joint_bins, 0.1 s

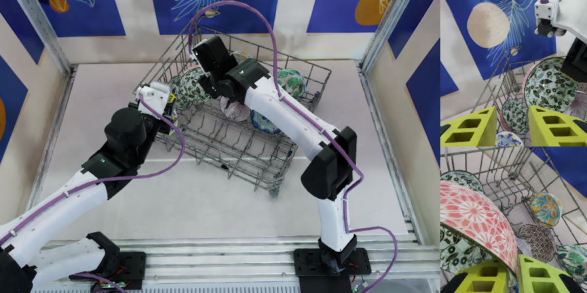R joints 43 115 120 -50 25 -7, 442 -1 285, 75 11 -65, 45 -80 38, 5. L joints -37 60 46 9 -22 13, 337 132 338, 96 -25 -8, -26 -94 -24, 24. Camera -179 -4 938, 52 0 -86, -2 -100 -1

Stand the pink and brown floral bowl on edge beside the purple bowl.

127 130 122 143 133 112 0 129 126 131 114 127 132 66
